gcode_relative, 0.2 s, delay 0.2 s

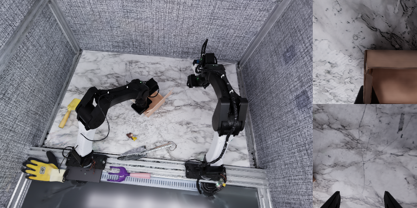R 459 -222 113, 31 24 -92, 26 -95 -16, 57. L 303 56 26, 0 1 -100, 78 -62 -1, 6. Camera -106 -50 915, 46 3 -89, 9 -100 2

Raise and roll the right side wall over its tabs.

T1 G91 G1 X-17.9 Y-22.9 Z2.1 A-2.5 B1.0 C-3.9 S71.0
T2 G91 G1 X0.3 Y-0.4 Z0.2 A0.0 B0.0 C0.0 S2.3
